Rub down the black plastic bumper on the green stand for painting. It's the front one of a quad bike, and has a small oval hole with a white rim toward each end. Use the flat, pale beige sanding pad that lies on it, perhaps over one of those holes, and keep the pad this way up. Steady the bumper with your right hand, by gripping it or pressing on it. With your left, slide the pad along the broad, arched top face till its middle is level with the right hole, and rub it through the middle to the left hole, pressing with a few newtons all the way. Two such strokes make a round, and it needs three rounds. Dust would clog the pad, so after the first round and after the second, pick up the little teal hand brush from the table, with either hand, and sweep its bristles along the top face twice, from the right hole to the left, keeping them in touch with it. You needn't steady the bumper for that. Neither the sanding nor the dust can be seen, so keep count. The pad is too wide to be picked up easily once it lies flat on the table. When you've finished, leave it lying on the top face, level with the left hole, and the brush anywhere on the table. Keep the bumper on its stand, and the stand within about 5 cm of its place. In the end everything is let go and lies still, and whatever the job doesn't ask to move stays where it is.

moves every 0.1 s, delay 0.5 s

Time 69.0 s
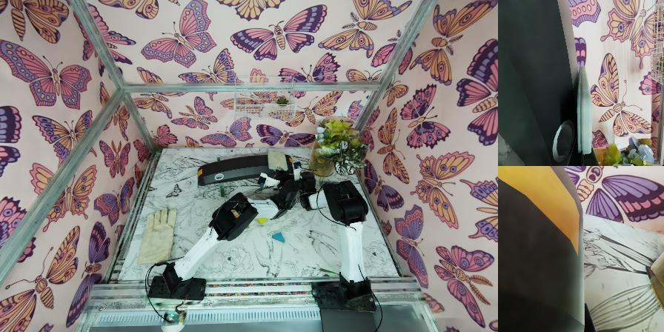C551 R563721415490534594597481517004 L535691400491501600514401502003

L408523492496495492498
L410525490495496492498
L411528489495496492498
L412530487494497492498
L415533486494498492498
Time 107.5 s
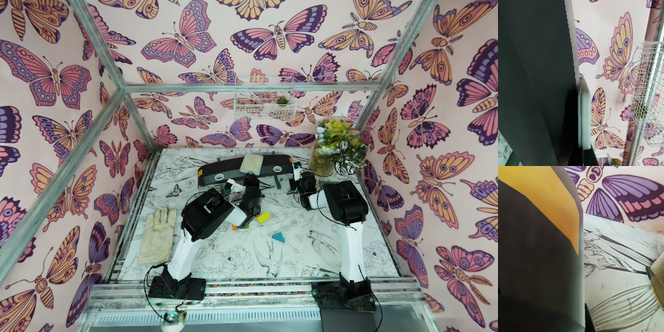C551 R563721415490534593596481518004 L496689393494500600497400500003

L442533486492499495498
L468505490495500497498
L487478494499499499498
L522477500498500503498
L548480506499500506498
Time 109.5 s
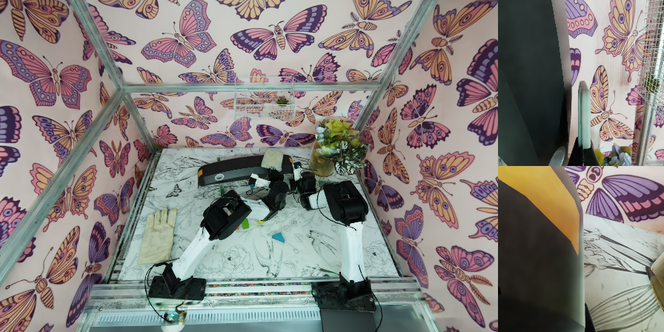C551 R563721415490534593596481518004 L531689400491500600509400501003

L412513490494495500498
L402515493495493496498
L400517494495492495498
L400520492495493494498
L402522490494494493498
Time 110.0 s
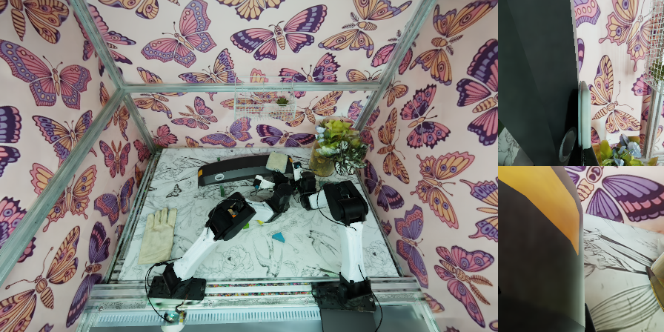C551 R563721415490534593596481518004 L529690397495501600511401501003

L404526488494495493498
L407528487494495492498
L412531486493497492498
L416533484493498492498
L428534485491499494498
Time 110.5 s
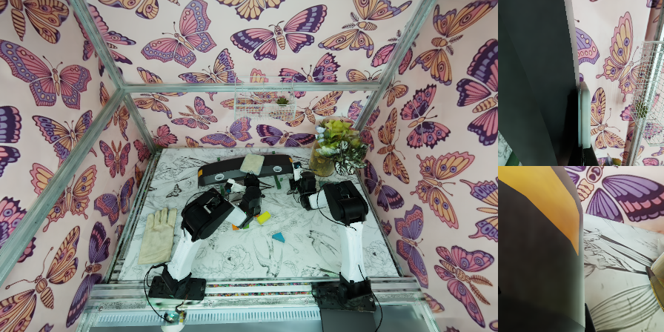C551 R563721415490534593596481518004 L492689393493500600496400500003

L441533486490500495498
L482511494494500499498
L515491501499499502498
L522490502499499503498
L516493501498500503498
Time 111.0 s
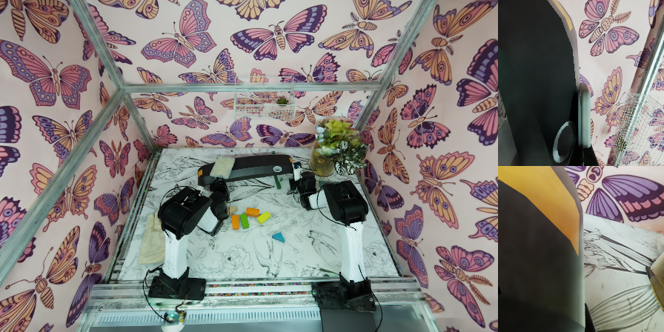C551 R563721415490534593596481518004 L461692389490499599483401497003

L502496499498500503498
L499497498
L499497499
L499497499
L499497498
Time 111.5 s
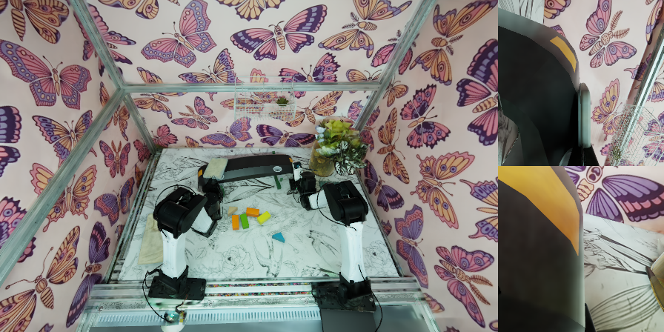C551 R563721415490534593597481518004 L461692389488500599481402498003

L499497498
L499498498
L499498499
hold
hold
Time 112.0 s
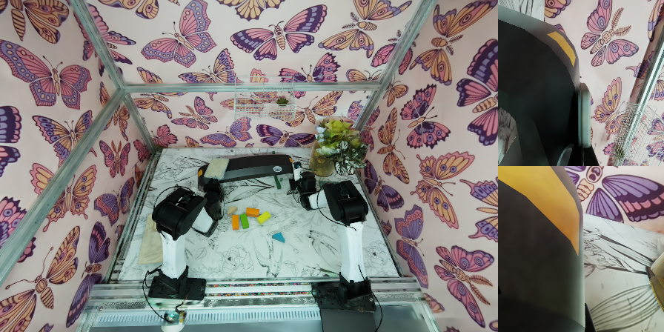C551 R563721415490534593597481518004 L461692389488502599483401500003

R500500500500500500532 L500499500501500499534
R500500500500500500532 L500498500501500499534
R501497501501500500520 L499497499502499499521
R503495502503501499500 L499501499
R505494492 L499504493499498500509
R506492482502502499500 L498506486498497500509
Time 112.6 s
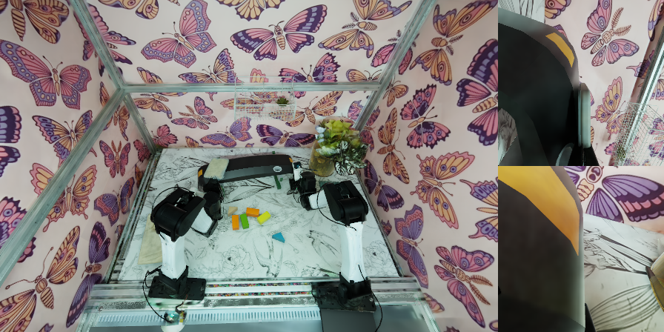C551 R563721415489534593596481518014 L460692389488502599484401500014

R508487469501502499516 L500505475498498500507
R509477463501502498516 L503502467
R508464459503502498509 L506498465498499501500
R505451460506502499500 L506495467499499501500
R503455476507502499500 L504486474502499499500
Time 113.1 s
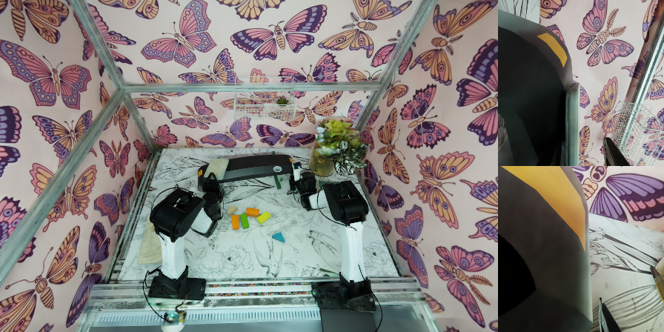C551 R562723413487535593596482520034 L460690387488500599483401498043

R501466491507502499500 L502482480503498498500
R503482500505502498500 L500485490502498498500
R504492499503503498500 L500492496
R504492500503503498500 L500503499
R504492500503503498500 L500506499498498502500
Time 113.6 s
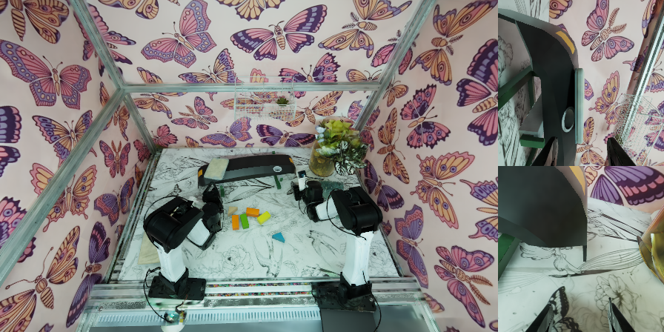C551 R564715396486538592596483521050 L462690374490503599485401502046

R504491500503502498500 L501504499
R502491500503502499500 L501504499
R501490501503501499500 L501504500
R500490502503501500500 L500504501
R500493502 L501502501
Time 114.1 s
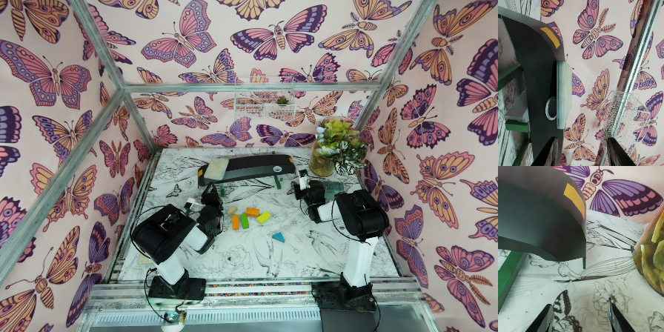C551 R564713396487536592596483520050 L462685371489500599483401498046

R500496502
R500498501
hold
hold
L501498501
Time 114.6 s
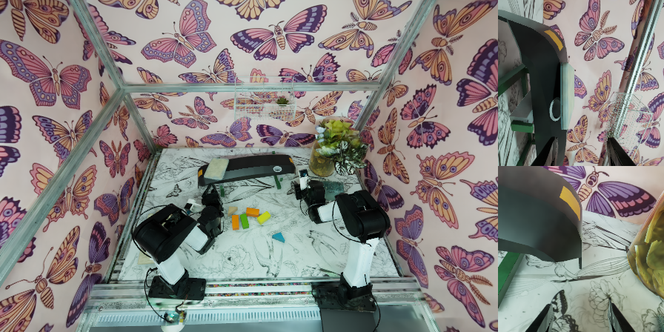C551 R565711396489535593596481518050 L462687371488501599484401499046

L500498501
hold
hold
hold
hold
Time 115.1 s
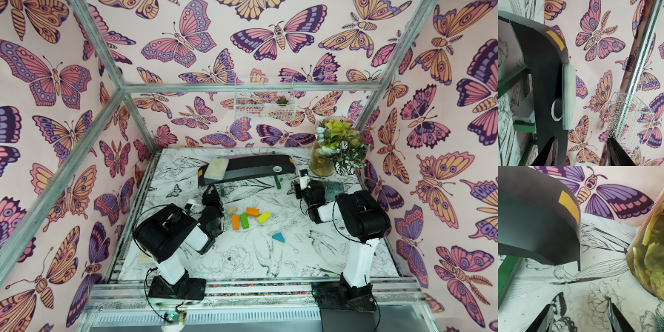C551 R565711396489534593596481518050 L462687371488501599484401499046

hold
hold
hold
hold
hold
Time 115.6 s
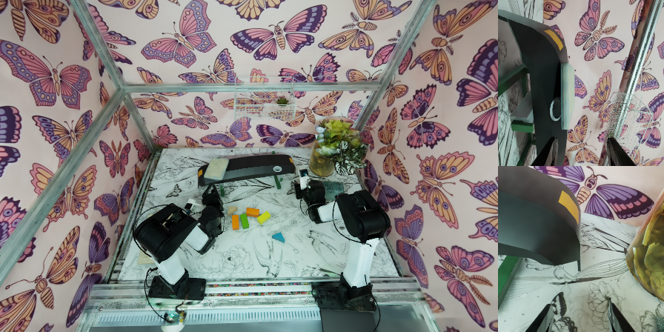C551 R565711396489534593596481518050 L462686371488501599484401499046

hold
hold
hold
hold
hold
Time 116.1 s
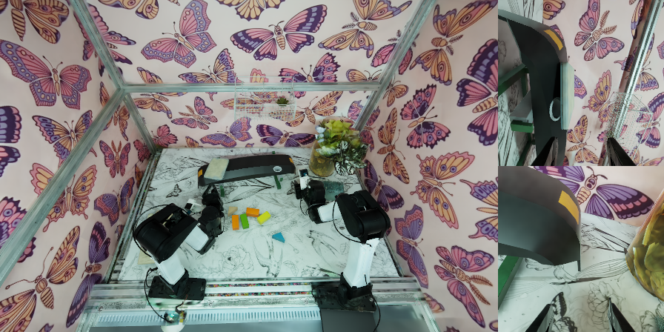C551 R565711396489534593596481518050 L462686371488501599484401499046

done
